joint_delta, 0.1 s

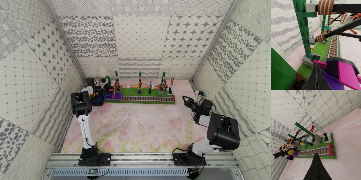R joints -22 89 29 47 -44 34, 396 -337 159, 91 38 -17, 17 -71 -69, 0. L joints 11 138 102 -20 72 55, 542 256 107, 37 -90 -23, -93 -38 0, 0. Camera -135 44 878, 64 0 -76, 0 -100 0

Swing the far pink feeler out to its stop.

L495490481520479487500
